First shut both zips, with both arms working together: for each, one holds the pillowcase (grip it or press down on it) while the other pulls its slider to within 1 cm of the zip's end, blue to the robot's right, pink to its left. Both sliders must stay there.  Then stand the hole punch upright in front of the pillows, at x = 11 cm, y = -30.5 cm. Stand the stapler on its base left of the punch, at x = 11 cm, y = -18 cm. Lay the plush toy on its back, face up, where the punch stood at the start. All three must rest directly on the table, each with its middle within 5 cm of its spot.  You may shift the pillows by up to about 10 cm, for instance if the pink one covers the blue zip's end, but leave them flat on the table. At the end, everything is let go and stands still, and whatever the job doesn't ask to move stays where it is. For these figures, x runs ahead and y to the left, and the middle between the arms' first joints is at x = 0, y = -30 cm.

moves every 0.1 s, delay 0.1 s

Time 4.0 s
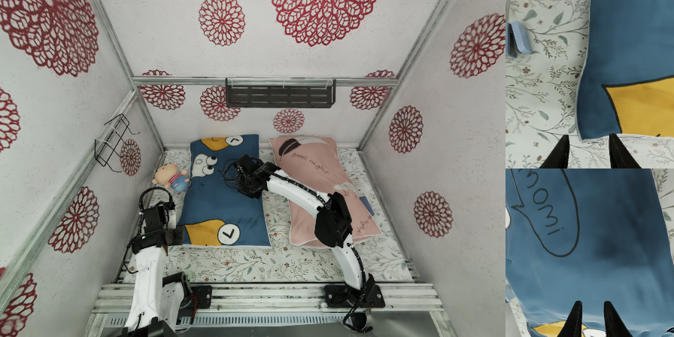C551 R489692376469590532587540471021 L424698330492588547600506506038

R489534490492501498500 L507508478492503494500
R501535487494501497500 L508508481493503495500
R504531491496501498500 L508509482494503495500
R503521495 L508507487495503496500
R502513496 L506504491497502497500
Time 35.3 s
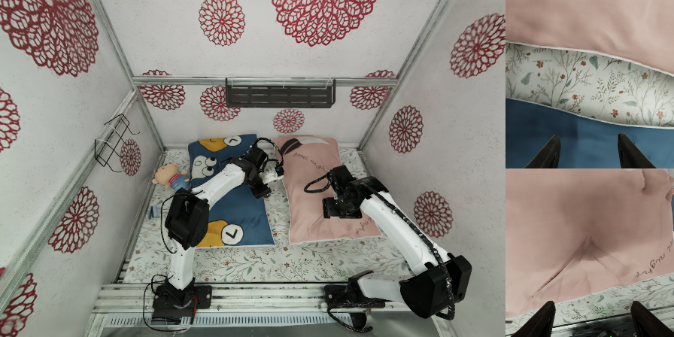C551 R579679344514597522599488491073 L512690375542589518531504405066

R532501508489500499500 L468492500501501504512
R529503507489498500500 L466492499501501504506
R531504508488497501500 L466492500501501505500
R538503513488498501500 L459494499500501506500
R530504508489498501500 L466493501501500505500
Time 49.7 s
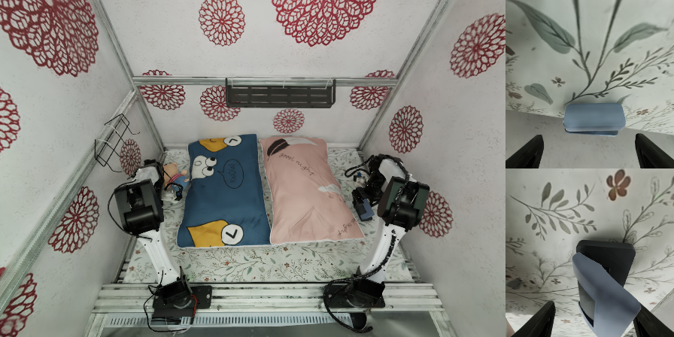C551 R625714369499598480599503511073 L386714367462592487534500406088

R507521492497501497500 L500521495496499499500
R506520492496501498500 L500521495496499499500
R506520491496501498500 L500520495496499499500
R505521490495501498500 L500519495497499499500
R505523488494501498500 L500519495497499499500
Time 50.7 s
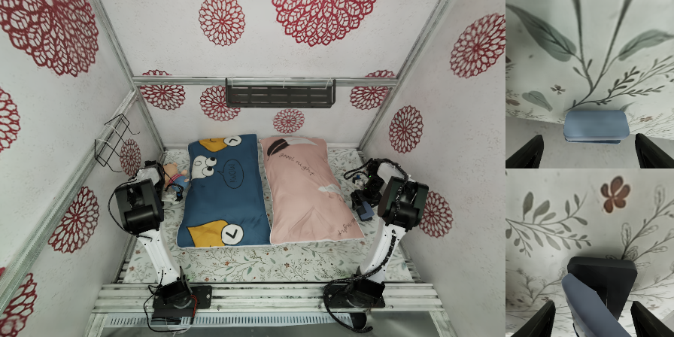C551 R626719370501599483599501511073 L386716367462592487534500406088

R504517487493500499500 L500516494497499499500
R504517487493501499500 L499509496
R503515488494500499500 L499502499
R502511492495500499500 L499499502
R501504496
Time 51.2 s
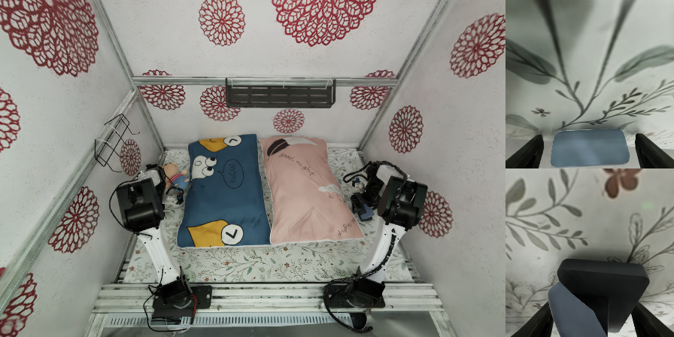C551 R627722368501598479599501510073 L386720366463592484535498406088

R501504497
R501504497
R500504497
R500504497
R499504498
R499504498
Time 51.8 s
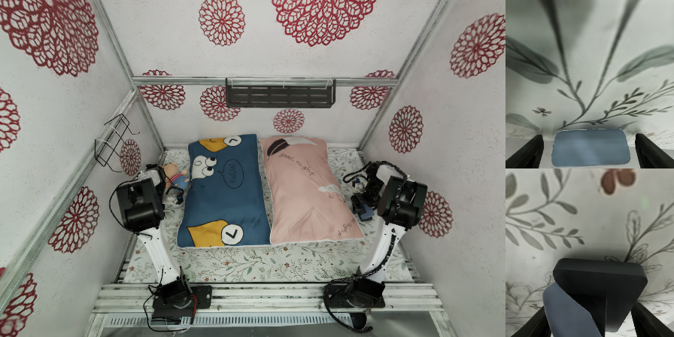C551 R627722368502598478599500510073 L385720366463591484535498406088

R499503498
R498503498499500501495 L500499501500500500495
R498503498499500501495 L500499501500500500495
R498503498499500501493 L500499501500500500493
R498503498499500501493 L500499501500500500493
R498503498499500501493 L500499500500500500493
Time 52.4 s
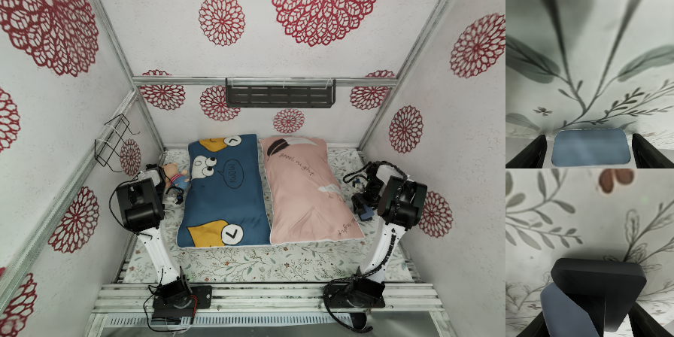C551 R627722367503598478599500511065 L385720366463592484535498406080

R498503498499500501493 L500499499499500500493
R498503499499500501493 L500500499499500500493
R498503499499500501493 L500500499499500500493
R498503499500500501493 L500500499500500500493
R498503499500500501493 L500500499500500500493
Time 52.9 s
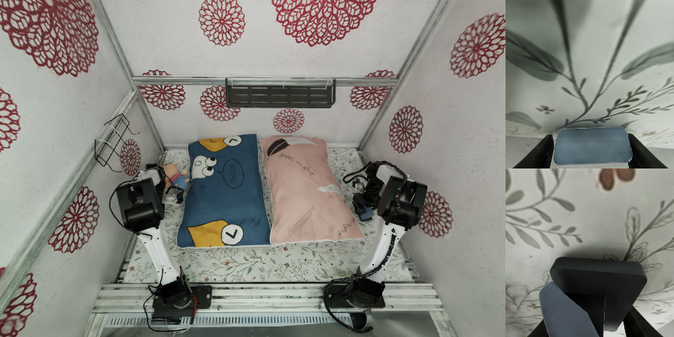C551 R627722367503597478599500511053 L385720366463591484535498406067

R498503499500500501493 L500500499500500500493
R498503499500500501495 L501500500500500500493
R498503499500500501495 L501500500500500500493
R498503499500500501506 L500500500500500500495
R499503499 L500500499500500500495
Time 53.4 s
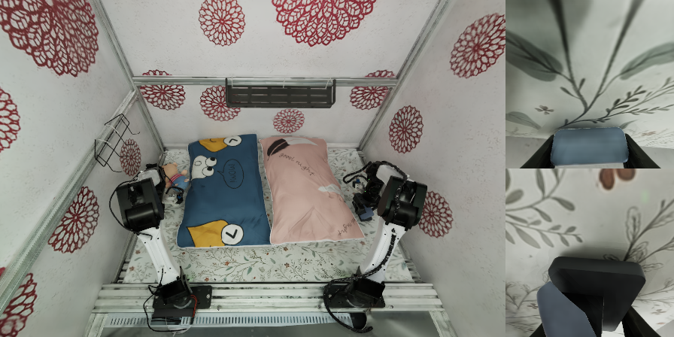C551 R627722367503597478599500511052 L385720366463591484535498406060

R498494499 L500491499500500500506
R498484499 L501482500
R498468499 L500471500
R498453499 L499460502
R499442501 L499458502
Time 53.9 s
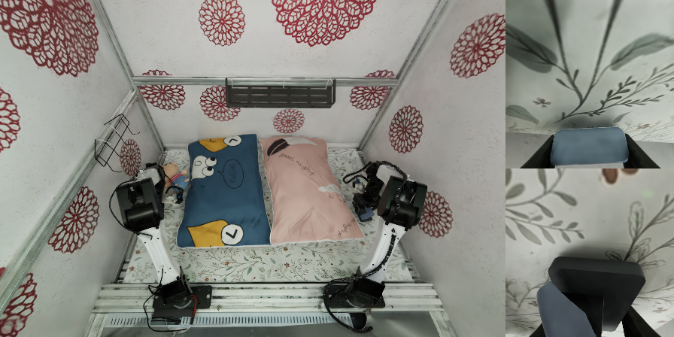C551 R627721367502597476599500511052 L385718366463591482535496406060

R500437502 L500459500
R499445499 L501468499
R497454496 L501478498
R497460495 L500484499
R498461497 L500486501
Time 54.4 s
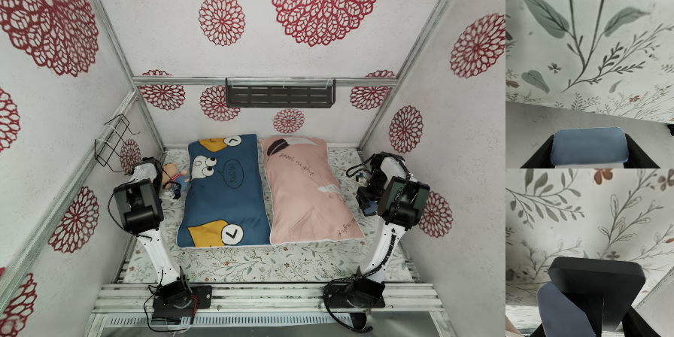C551 R627711367501597474599501511052 L385710366464591481535495407060

R499461500504500499500 L499486502503500501500
R500464501505500499500 L499486503503500501500
R499467501505500499500 L499486503504500501500
R499470500505500499500 L499489503503500501500
R500470501505500499500 L500495501
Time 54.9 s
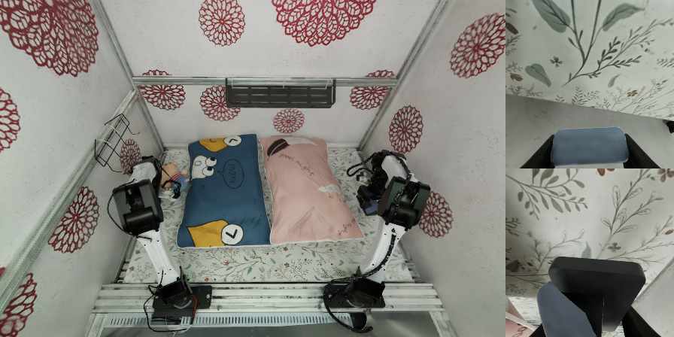C551 R627709367501596473599502511052 L385707366463591483535497406060

R500470502505500499500
R500470502505500499500 L500503500
R500473502505500499500 L500503500
R499479500504500499500 L500503500
R499488499 L501503500
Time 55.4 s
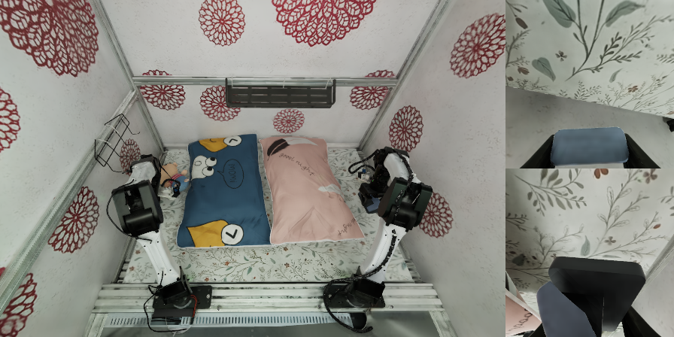C551 R627703367502597475599501511052 L385706366463591484535498406060

R499497500 L501503500
R499503501 L500503500
R500504502 L500503499
R500504502 L500503500
R500504502 L500503500
R500504502 L500503500
R500504502 L500503500
R501504502 L501503500
R500504502 L501502500
R500503502 L500503500
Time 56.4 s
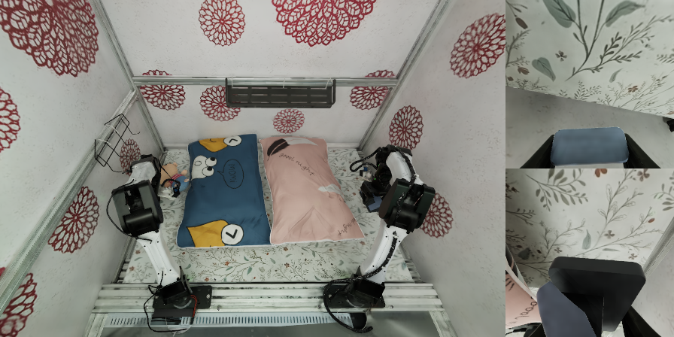C551 R627700367502597477599500511052 L385706366463591484535498406060

R500503501 L500502500
R500503500
R500503500
R500503500
R500503500
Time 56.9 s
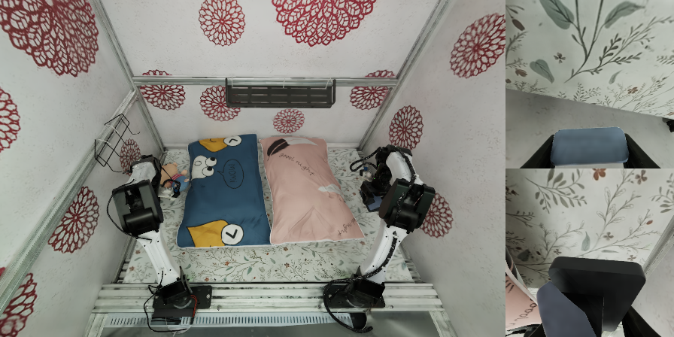C551 R627700367502597477599500511052 L385706366463591483535497406060

R500502500
hold
hold
hold
R489493494502496499500 L505498497502498500500
R479486489503492499500 L510497495504497500500
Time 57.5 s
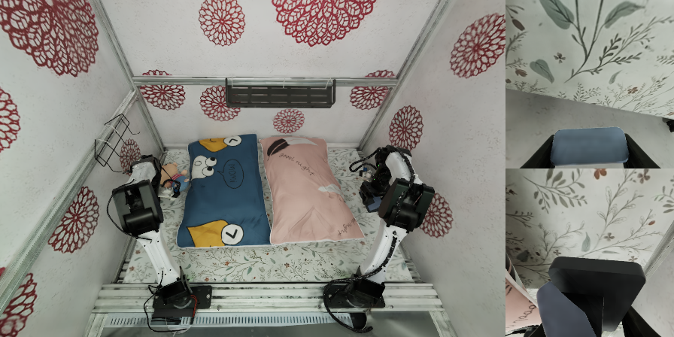C551 R627701367502597477599501510052 L385706366463591483536498407060

R469479482505488498500 L514495491505495499500
R463468482508484497500 L518492489507494500500
R463464484510482497500 L519486491510494500500
R477473490508487497500 L514486495509495501500
R478479489506487497500 L514488496509495501500
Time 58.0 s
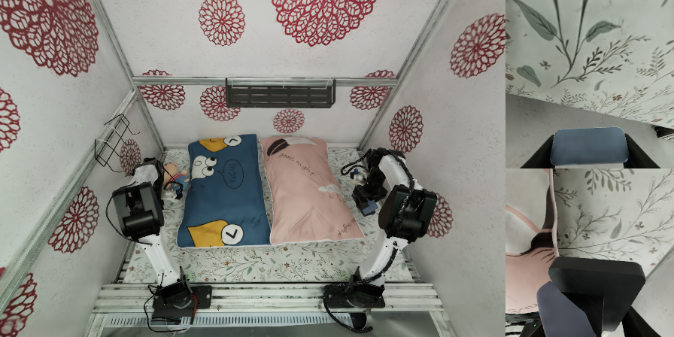C551 R614693360506598483596498526052 L390706362464592485541501409060

R475482486505487497500 L515490494509494500500
R468478480506484497500 L519491490509493500500
R476479486506487498500 L515490493508495500500
R476478486507487498500 L515489495509494500500
R474482484506486498500 L516490493509494500500
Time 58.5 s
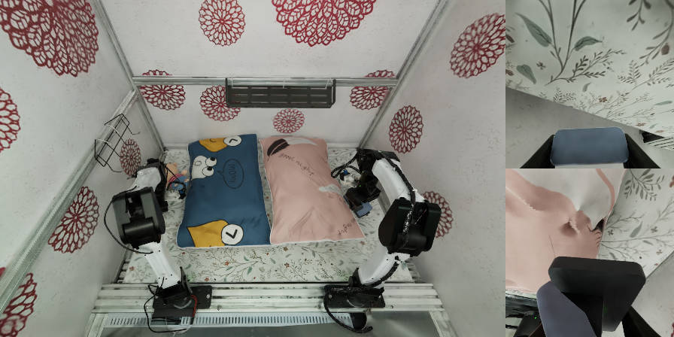C551 R604688356510599489592496540052 L395704359465593488547506412060

R469483478506485498500 L518491490509494499500
R463482478507482498500 L520490490510494499500
R464483478507482498500 L520489491511493499500
R466487478506484499500 L520491491511493499500
R466492478504484499500 L520491491512493499500
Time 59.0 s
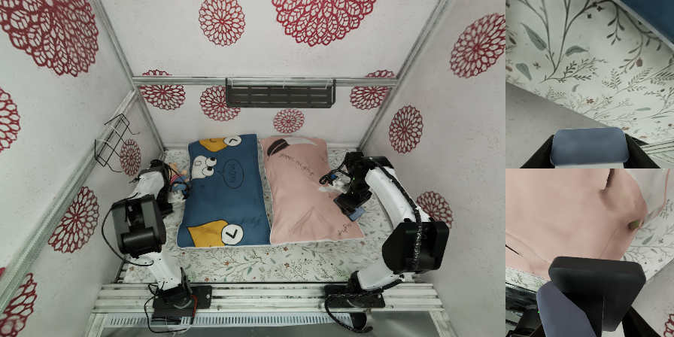C551 R591682349511599498582492557052 L401702355466594493553513416060

R465495477502484499500 L519492491512493499500
R466497477501484499500 L519491492512493499500
R465498476501484500500 L519491493512493498500
R466499475501485500500 L519492493512493498500
R466499475501486501500 L518493492512494498500
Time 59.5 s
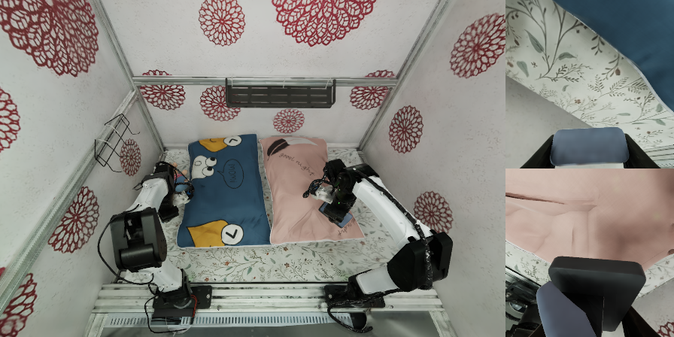C551 R575681341512599502565491575052 L408699351468595501559521422060

R465501475500486501500 L518493492512494497500
R465503476499486501500 L518493492512494497500
R466504476498487501500 L518493494512495497500
R466507476498487500500 L519494494512495497500
R466510476496487499500 L519494494512495497500
